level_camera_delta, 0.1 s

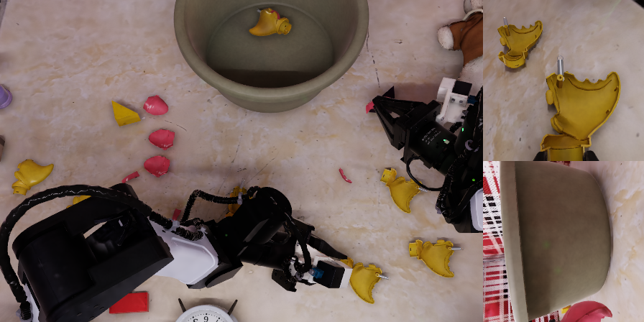R 197 745 410, -60 23 76, 16 97 -17, 7. L 117 829 170, 87 48 -10, -30 36 -88, 25. Camera 850, -4 92 39, 100 4 0

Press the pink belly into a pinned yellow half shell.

R500500500500500500496 L500500500500500500493
